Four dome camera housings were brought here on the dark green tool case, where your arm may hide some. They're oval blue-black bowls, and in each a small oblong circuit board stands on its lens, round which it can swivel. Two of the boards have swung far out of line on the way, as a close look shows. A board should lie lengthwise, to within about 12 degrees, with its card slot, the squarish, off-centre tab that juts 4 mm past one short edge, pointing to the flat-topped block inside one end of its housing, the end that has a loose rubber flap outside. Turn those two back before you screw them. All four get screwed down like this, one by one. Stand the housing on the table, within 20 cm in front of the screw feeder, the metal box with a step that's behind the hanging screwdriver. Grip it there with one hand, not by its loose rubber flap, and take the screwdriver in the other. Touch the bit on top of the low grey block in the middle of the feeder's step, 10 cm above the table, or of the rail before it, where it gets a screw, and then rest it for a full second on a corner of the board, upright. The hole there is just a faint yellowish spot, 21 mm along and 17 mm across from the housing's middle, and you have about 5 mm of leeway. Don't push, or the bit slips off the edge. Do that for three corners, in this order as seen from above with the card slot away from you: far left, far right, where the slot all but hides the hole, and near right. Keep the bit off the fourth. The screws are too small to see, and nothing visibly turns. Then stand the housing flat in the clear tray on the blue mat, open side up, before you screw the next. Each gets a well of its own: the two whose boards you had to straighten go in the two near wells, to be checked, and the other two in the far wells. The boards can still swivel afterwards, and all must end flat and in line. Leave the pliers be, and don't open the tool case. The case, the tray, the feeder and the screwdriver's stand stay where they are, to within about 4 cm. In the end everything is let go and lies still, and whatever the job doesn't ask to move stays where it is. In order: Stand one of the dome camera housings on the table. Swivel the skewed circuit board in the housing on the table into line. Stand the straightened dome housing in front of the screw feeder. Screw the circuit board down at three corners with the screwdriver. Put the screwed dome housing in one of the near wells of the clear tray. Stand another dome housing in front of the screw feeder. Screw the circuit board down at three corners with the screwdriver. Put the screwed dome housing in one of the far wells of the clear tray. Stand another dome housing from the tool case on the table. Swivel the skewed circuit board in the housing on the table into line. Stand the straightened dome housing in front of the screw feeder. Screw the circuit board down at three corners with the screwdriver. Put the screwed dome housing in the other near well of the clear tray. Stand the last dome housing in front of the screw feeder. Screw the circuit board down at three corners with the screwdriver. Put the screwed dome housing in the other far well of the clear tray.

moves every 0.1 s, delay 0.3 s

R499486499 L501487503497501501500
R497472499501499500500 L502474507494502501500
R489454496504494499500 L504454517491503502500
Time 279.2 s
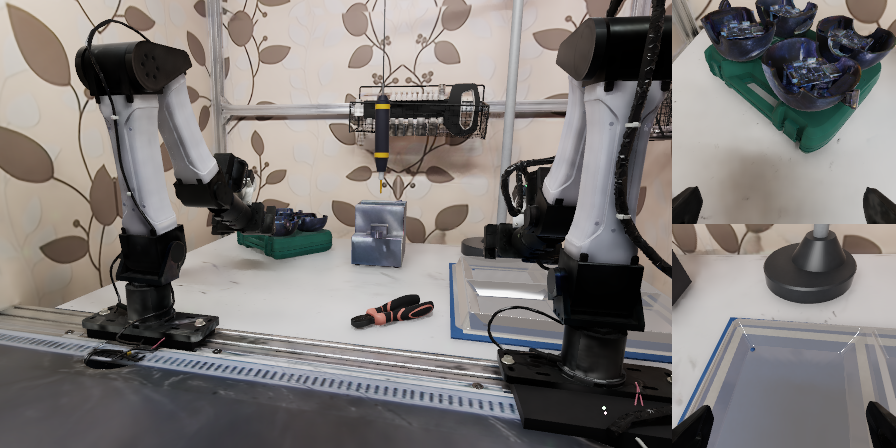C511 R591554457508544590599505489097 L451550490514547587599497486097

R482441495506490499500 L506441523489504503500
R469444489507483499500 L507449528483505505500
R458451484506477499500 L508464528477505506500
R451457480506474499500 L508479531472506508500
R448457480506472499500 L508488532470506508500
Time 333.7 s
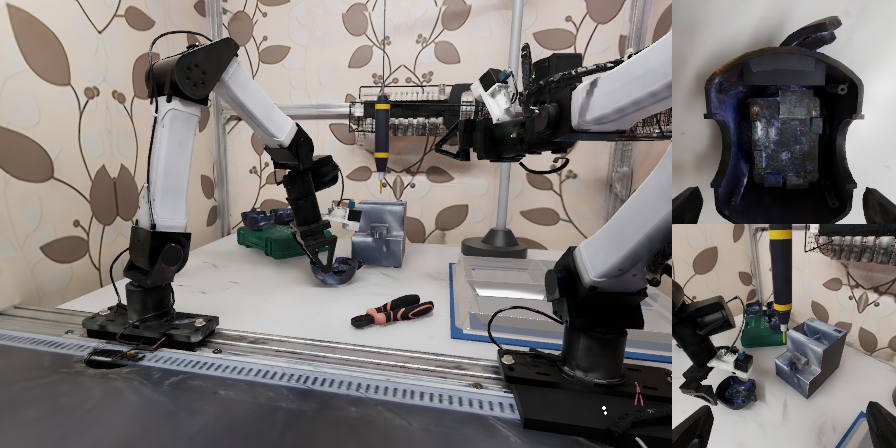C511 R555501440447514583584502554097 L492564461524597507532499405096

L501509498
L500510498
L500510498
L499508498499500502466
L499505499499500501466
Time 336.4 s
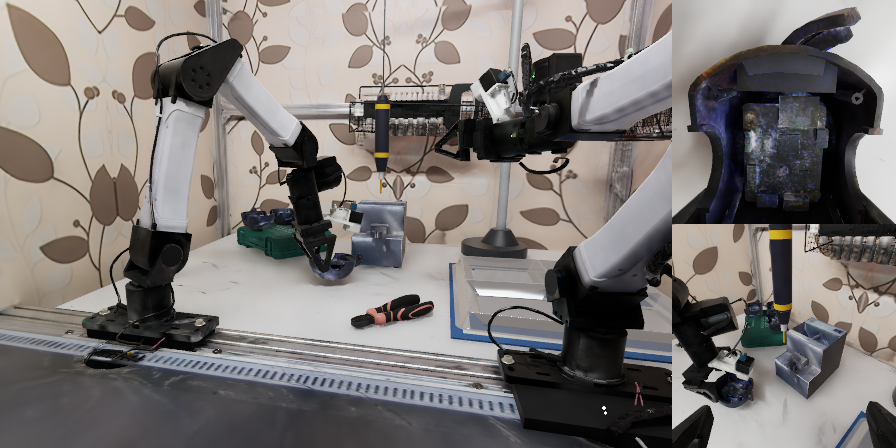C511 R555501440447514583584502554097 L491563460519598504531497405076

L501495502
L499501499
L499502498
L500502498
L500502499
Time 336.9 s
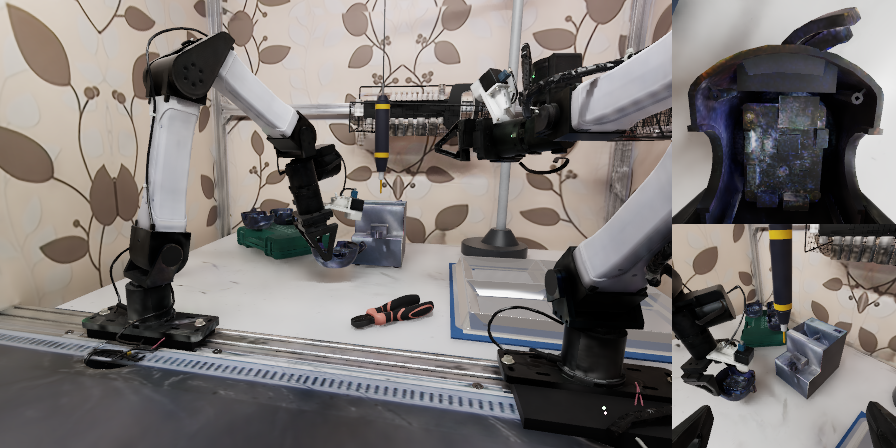C511 R555501440447514583584502554097 L493558462523597508531500405076

L501502499
L500502499
L500502500
L500502500
L500502500
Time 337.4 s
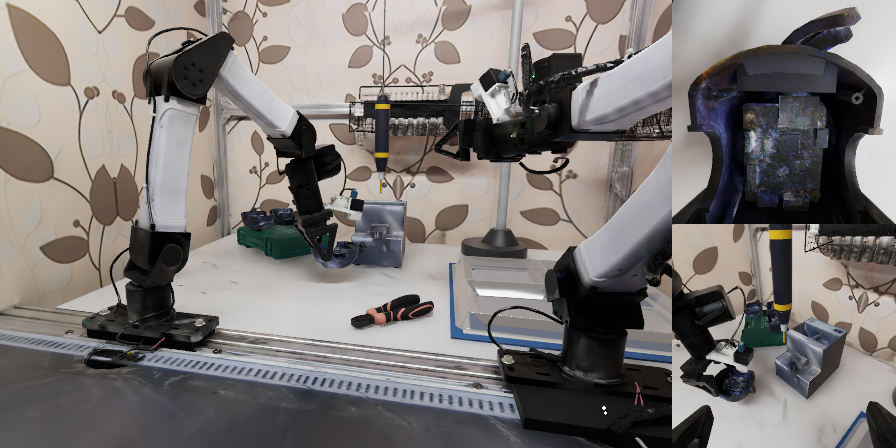C511 R555501440447514583584502554097 L493558462523597507531499405076

L500502500
L500502500
L499502500
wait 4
L505503499500494500490
L511504499500489500490
L519505499500482500490
L525506500501477501490
L529505502501473501490
L531502506503470500490
L529501509504470499490
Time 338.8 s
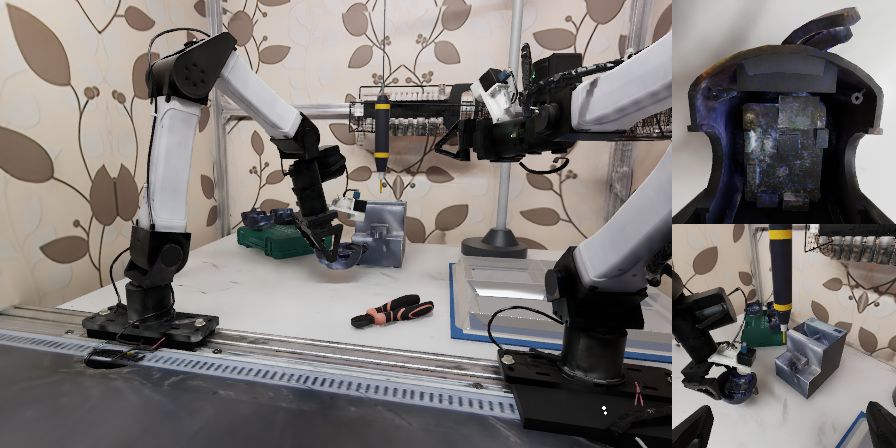C511 R555501440447514583584502554097 L496559460522597507539498408076

L525502509504472500490
L516501509504478500490
L510504510504484500490
L506506509504488500490
L505507508504492500490
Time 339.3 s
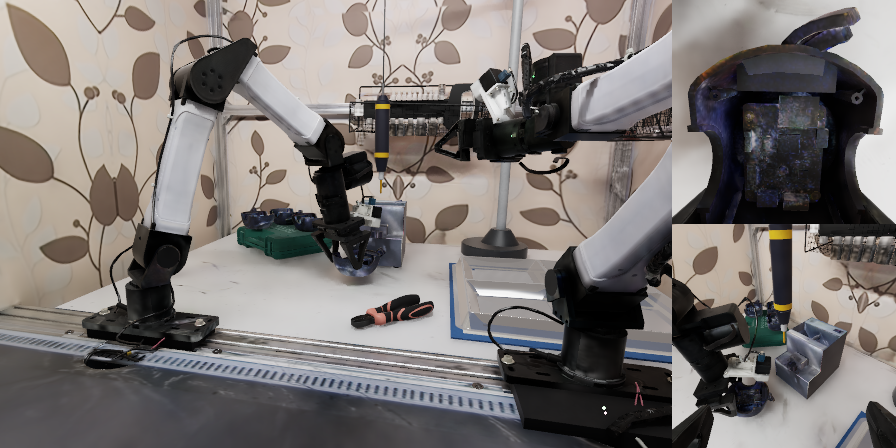C511 R555501440447514583584502554097 L506562458518598512563497423076

L505508507503495501490
L504509505503496501490
L502509505503497501490
L502509504503498501490
L501510503503498501490
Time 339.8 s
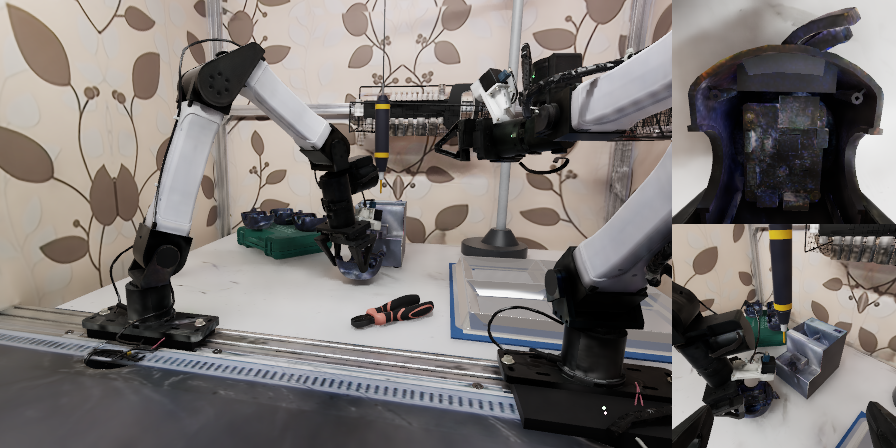C511 R555501440447514583584502554097 L508564459517597514571497430076

L499510502503498502490
L499509502503498502490
L499507502503498502490
L499505503503498502490
L499505502502498502522
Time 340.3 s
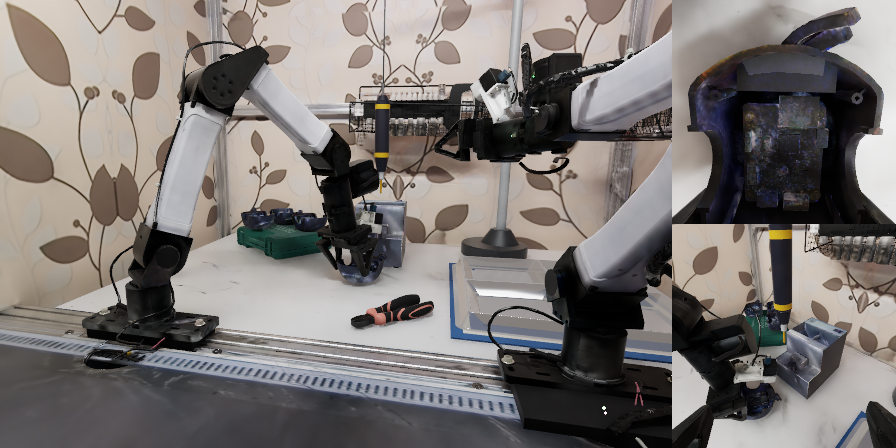C511 R555501440447514583584502554097 L508566460518597515572497430076

L499505502502499502522
L498505501502499502516
L498504500
L497503499
L498502500
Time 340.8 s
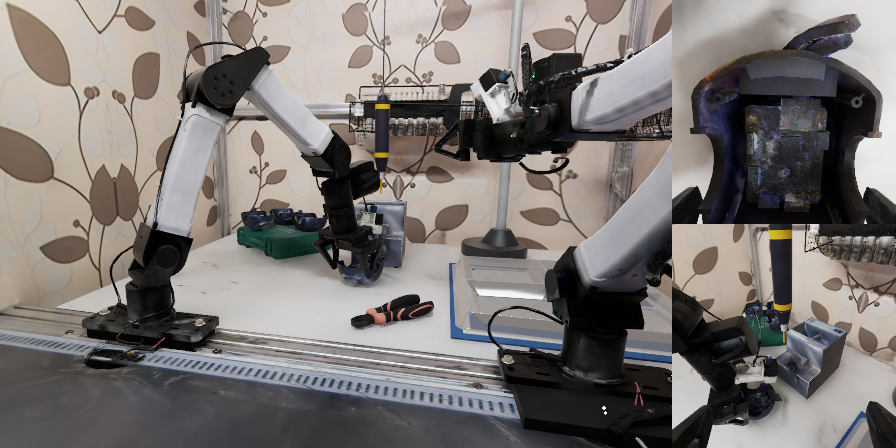C511 R555501440447514583584502554097 L509567461518597517572498431097

hold
hold
hold
hold
hold
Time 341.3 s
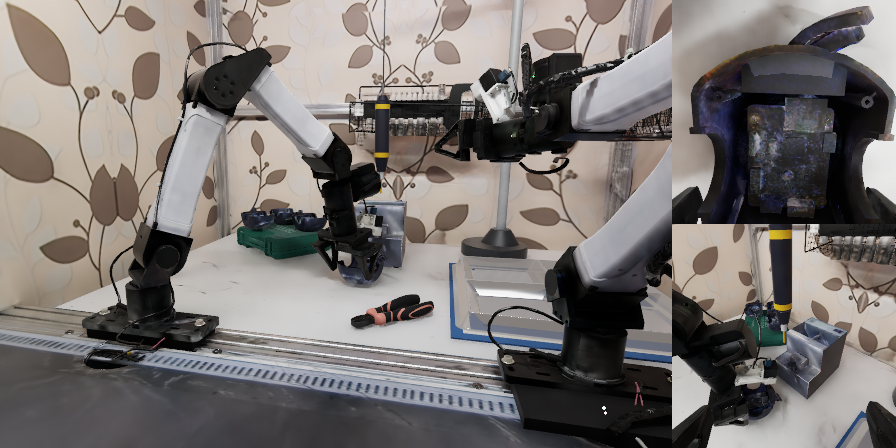C511 R555501440447514583584502554097 L508568461516597518573500431097

hold
R496497506501500500500 L502498501502500498500
R491495513502501501500 L504496503504500495500
R485489522503501501500 L506493504508500491500
R483483530504503502500 L508486506512500487500
R484476535506504502500 L511478508517501482500
R484471536508505503500 L516470511522501478500
R485467534510506503500 L519469513524501476500
R484466535510506504500 L519470514525501475500
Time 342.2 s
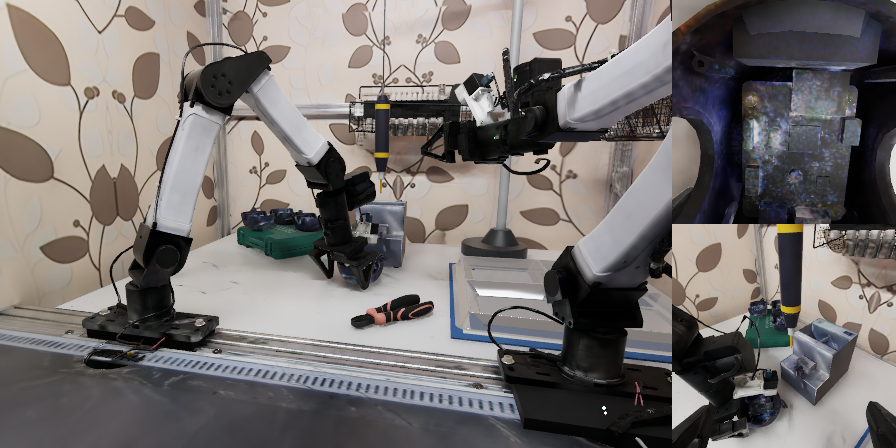C511 R549503445445516582583503556097 L506572459519596521573500431097

R484469535509506504473 L519471514525501475500
R484471536508505504473 L519469514526501474500
R484472534508505504486 L521466515526502474500
R485473531507505504500 L521463516525502474500
R489476524507504504500 L521462516522501477500
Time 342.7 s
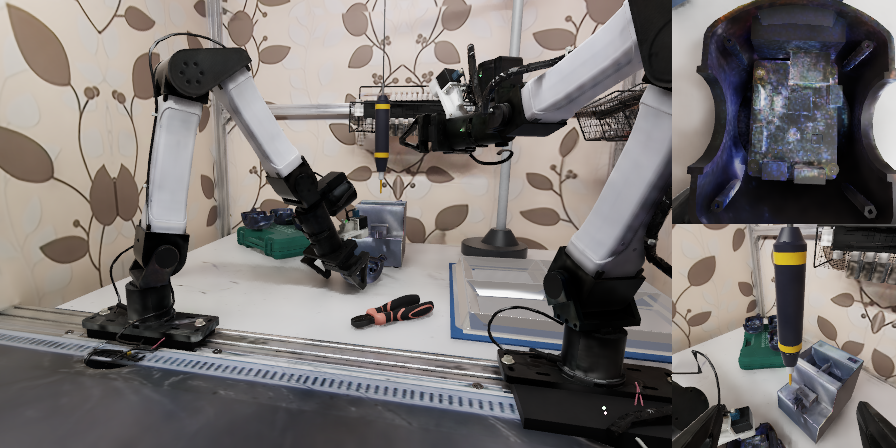C511 R540497459446511583584501554078 L505572458537584539573500431097

R492478520506504504500 L520463514521501478500
R493481517505504503500 L518467512520501479500
R493482516504503503500 L514474509518501482500
R495485511504502503500 L512477508514501486500
R499488507503502502500 L512476508517501484500
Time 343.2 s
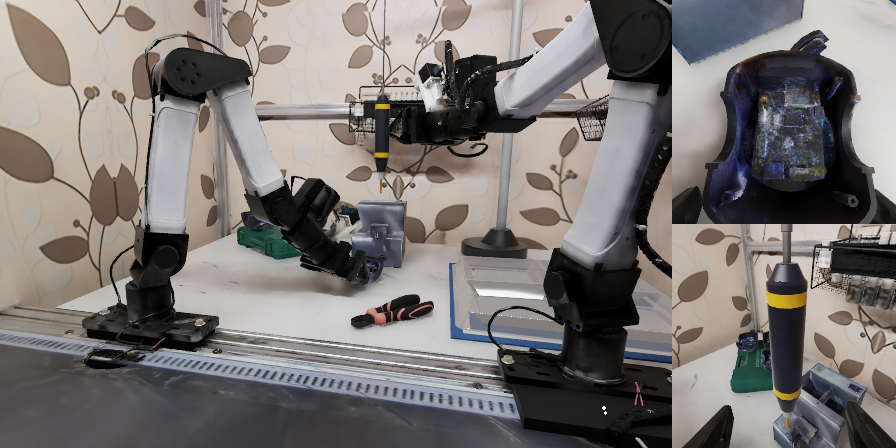C511 R535492469448506585586501552071 L507568460553565554572499431097

R500491504503502502500 L511476508520502481500
R500491503503501502500 L508482505520502481500
R499491503503501502500 L508479505520501481500
R499492503 L512470507518501481500
R499493503 L510473505515501485500
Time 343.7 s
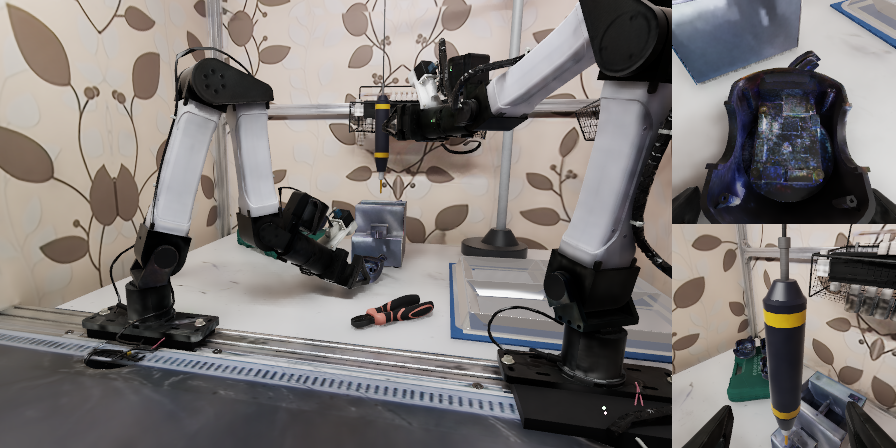C511 R533490471449505586586500551071 L507570460560551562571500430097

R500494502 L508474505512501488500
R500496501 L508475504509501491500
L507478503507501493500
L506482502506501495500
L505483502505501495500
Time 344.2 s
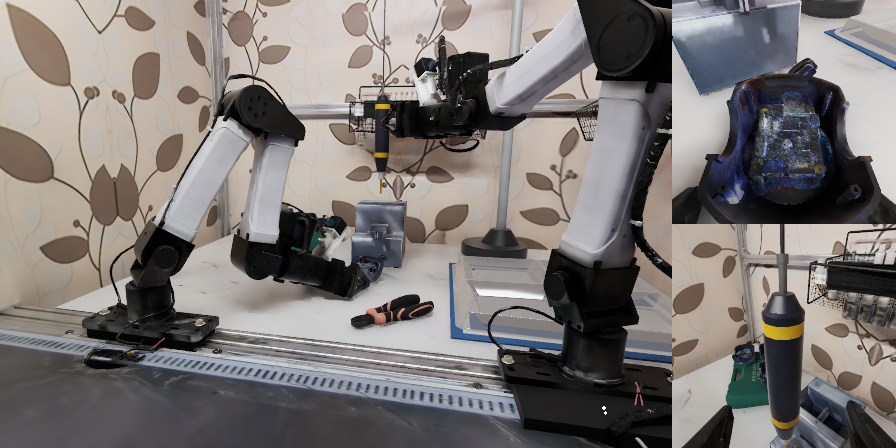C511 R533488472450502587587500550071 L508570461566536567571500430097

L505485501505501496500
L504487501504501496500
L503490501503501497500
L502494501502500498468
L501497500501500499468
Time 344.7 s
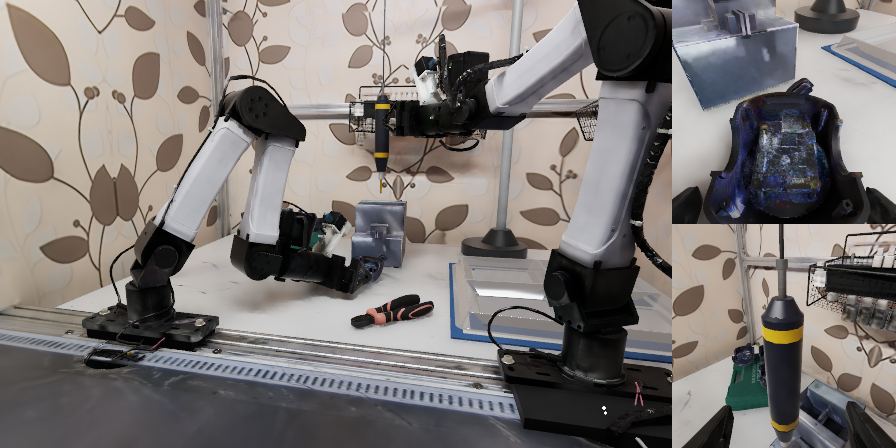C511 R533488472450501587587501550071 L509567461567531567571500429097

L501498500500500500483
L501499500500500500489
L500499501500500500489
L500499500500500500489
hold
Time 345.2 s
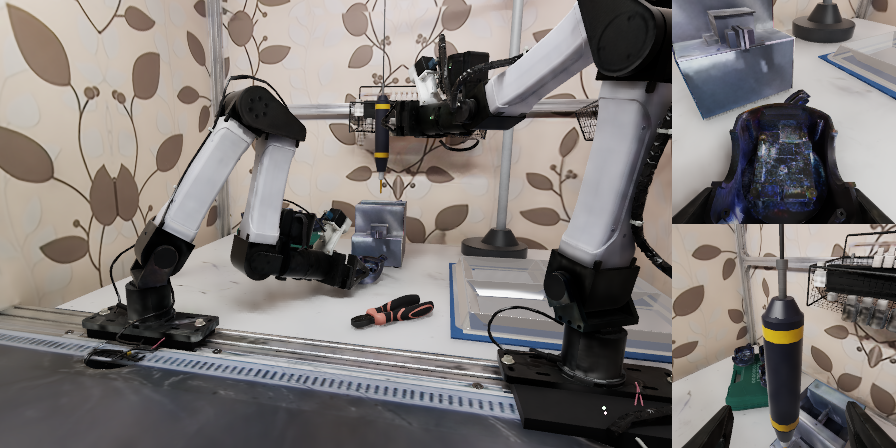C511 R533488472450501587587501550071 L510565461568528568571501429076

hold
L500500501
L500501501
L501502500
L500503500
L501503501
L500503501
L500503501
L501503500
L501503500
L501503501
L501503500
L500503501
L500503500
L500502500
L500503500
L499502500
L499502499
L499503499
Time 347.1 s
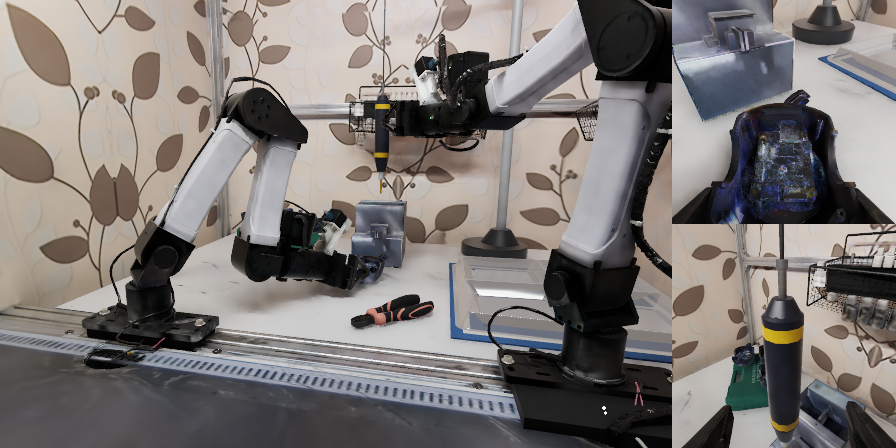C511 R533488472450502587587501550071 L510565462568527568571501429076

L499503499
L499502499
L499502500
L499502499
L499502499
L499502499
L499502500
L499502500
L499502499
L499502499
L499502500
R496500507 L499502500
R491500513 L499502499
R486500521 L499502499
R485500523 L499502500
R489498519 L499502500
R492496516 L499502500
R494495513 L499502499
R495496513 L499502499
